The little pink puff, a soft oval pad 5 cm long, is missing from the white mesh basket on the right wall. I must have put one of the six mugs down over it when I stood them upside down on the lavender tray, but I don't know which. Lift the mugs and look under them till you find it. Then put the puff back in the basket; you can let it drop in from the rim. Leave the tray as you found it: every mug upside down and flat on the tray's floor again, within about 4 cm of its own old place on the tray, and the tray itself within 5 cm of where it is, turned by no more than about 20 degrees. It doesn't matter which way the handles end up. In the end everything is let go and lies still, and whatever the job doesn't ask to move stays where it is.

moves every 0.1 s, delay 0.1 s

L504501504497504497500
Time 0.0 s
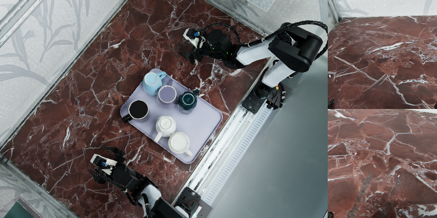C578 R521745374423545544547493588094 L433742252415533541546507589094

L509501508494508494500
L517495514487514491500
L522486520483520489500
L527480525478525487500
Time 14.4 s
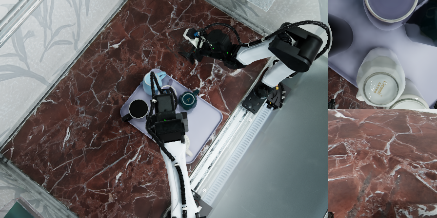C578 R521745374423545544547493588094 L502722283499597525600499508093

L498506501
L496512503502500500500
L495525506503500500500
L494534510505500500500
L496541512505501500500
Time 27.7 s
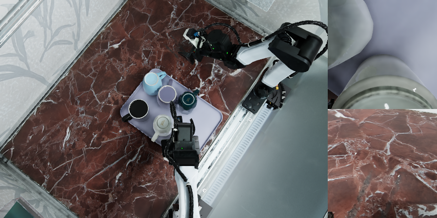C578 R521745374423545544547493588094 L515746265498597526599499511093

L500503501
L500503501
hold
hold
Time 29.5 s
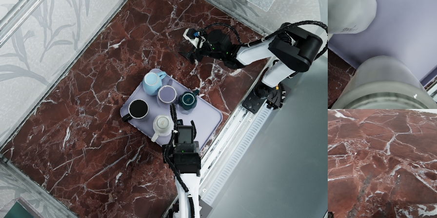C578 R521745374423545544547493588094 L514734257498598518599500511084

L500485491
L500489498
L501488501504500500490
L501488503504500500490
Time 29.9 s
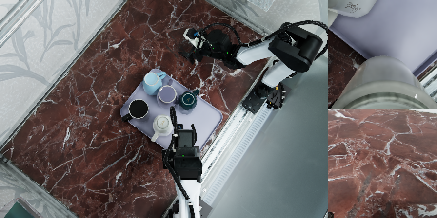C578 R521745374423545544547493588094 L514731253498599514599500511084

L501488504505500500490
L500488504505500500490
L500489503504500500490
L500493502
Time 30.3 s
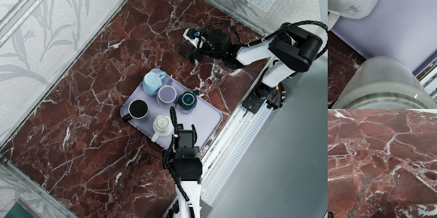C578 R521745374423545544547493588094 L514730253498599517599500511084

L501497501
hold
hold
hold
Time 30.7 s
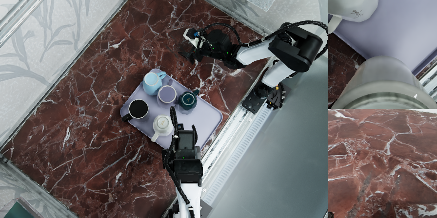C578 R521745374423545544547493588094 L514728254498598518599500511084

hold
L501502508502500500490
L502503515
L503511530506499500490
L504518543509499500490
L505529545510499500490
L505539542510499500490
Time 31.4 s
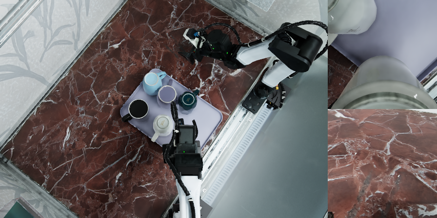C578 R521745374423545544547493588094 L515731261498598521599500511084

L503542527507499500490
L502540517505499500490
L501528508503500500490
L501521501501500500490
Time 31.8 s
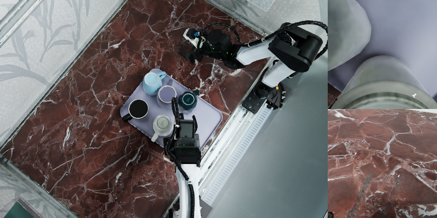C578 R521745374423545544547493588094 L516742267498597525599499512084

L501514500
L501511499
L501509500
L501509499
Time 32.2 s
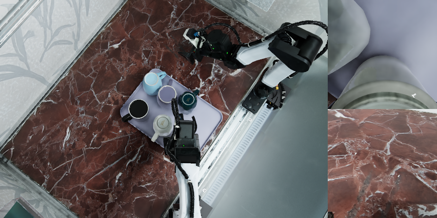C578 R521745374423545544547493588094 L516745267498597526599499512084

L501509499
L501509498
L501508498
L501505500
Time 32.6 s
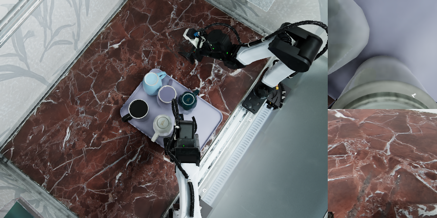C578 R521745374423545544547493588094 L516746267498597525599499511084

hold
hold
hold
L500500500499500500514
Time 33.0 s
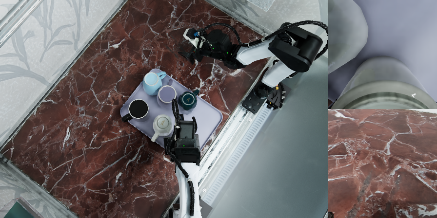C578 R521745374423545544547493588094 L516747267498597525599499511084

L500500500499500500510
L500500500499500500509
hold
L500491496
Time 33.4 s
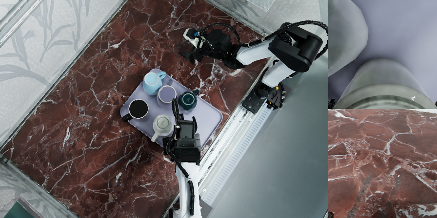C578 R521745374423545544547493588094 L516747267498597526599499512093

L500484494
L500465490496500500500
L500450485495500500500
L502442489494505499500
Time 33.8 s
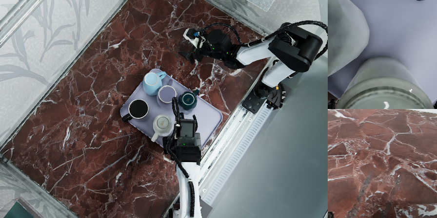C578 R521745374423545544547493588094 L516741268498597525599499512093

L504446491493509498500
L507467501493521497500
L510486512493532497500
L512501519493541498500
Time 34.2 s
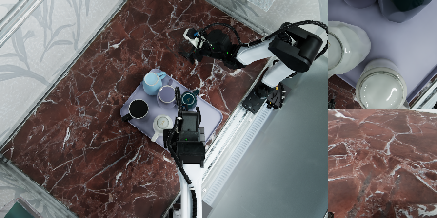C578 R521745374423545544547493588094 L517723273500596528600499502093

L511502525495545498500
L512498528497547497500
L512496529499547496500
L512496528498548496500
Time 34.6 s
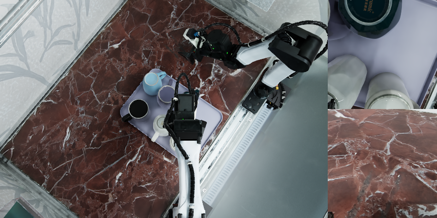C578 R521745374423545544547493588094 L518724283510597521593499463093

L512498525497548496500
L512498524497548496500
L512498522496548495500
L512498518496545495500
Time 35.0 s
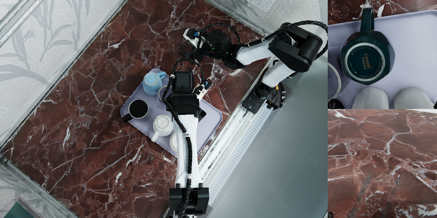C578 R521745374423545544547493588094 L520723298518597517568500427093

L512499514495543495500
L508500508496532497500
L504499506498523498500
L503500496497514498500
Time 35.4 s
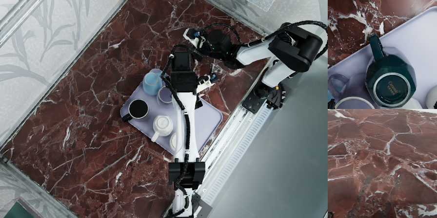C578 R521745374423545544547493588094 L521723310522597511536502407093

L503500492496509497500
L504501489495506497500
L504502490495504497500
L504503490495503497500
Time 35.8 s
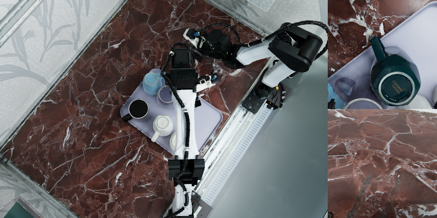C578 R521745374423545544547493588094 L521722310522597511531504405093

L503504491495502496500
L503503492496502496500
L503502495497501497500
L501501497
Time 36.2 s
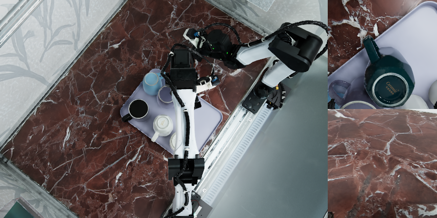C578 R521745374423545544547493588094 L522722309524597507528500404093

hold
hold
hold
hold
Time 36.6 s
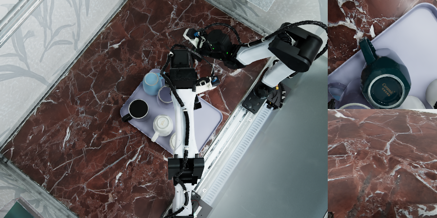C578 R521745374423545544547493588094 L522722308526596506528498404093

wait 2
L500504503502500500500
L499509504504500500500
L499523506505500500500
L499530508507500501500
L499529511510500501500
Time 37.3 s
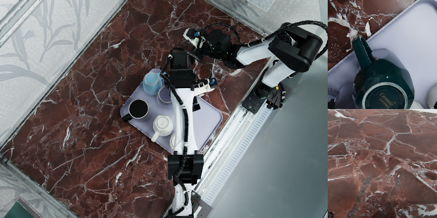C578 R521745374423545544547493588094 L522731307526597502528494404093

L499526513512500501500
L499518509509500501500
L500511503505500501500
L499499504505500501500
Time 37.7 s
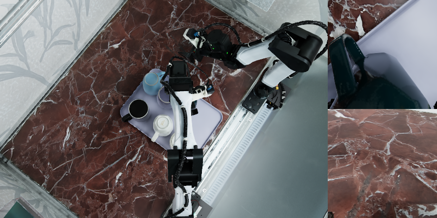C578 R521745374423545544547493588094 L522744306526597502528494404093

L499495503505500501500
L499493502504500501500
L499492502504500501500
L499491501504500501500
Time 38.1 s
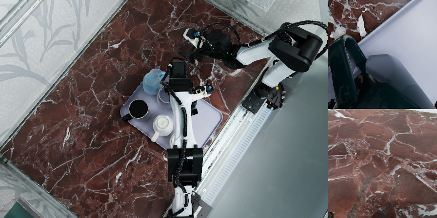C578 R521745374423545544547493588094 L522745306526597503528495404093

L499491501504500501500
L499491501504500501500
L499491502503500501500
L499495502
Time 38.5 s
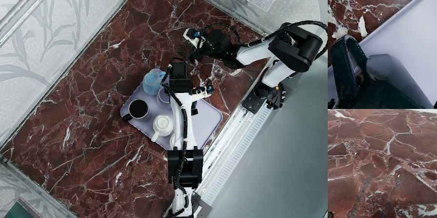C578 R521745374423545544547493588094 L522744306526596505528497404093

hold
hold
hold
L500501500500500500465
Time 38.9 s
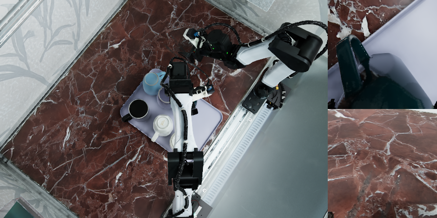C578 R521745374423545544547493588094 L522743307525597506528499404093

L500501500500500500465
L501500500500500500481
L501500500500500500482
L501493498500500500482
L502486497
L502470490498500500490
L501455483496499500490
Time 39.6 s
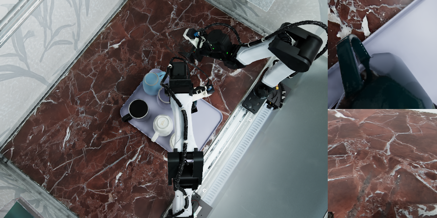C578 R521745374423545544547493588094 L521743306525597506528498404077

L495437479498499502490
L489426476500500504490
L483427474502500505490
L478434474503500506490
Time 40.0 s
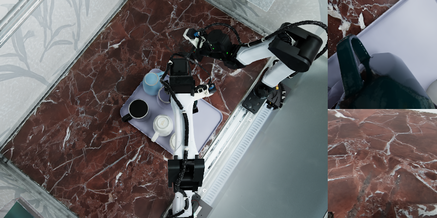C578 R521745374423545544547493588094 L520729303522598504529498404077

L481455482503499504490
L487472491503500502490
L495485497
L499489500
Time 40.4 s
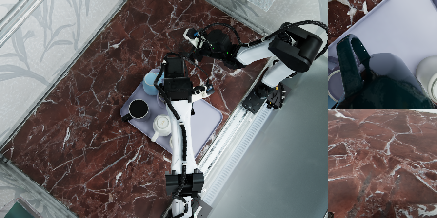C578 R521745374423545544547493588094 L514717299517598507530502405077

L500489500
L500489501503500499490
L500489501
L501489501
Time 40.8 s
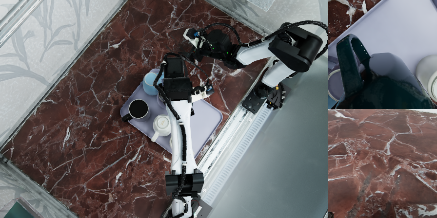C578 R521745374423545544547493588094 L514716299517598507529502404077

L501491500
L501493499
L501495499
L501495499
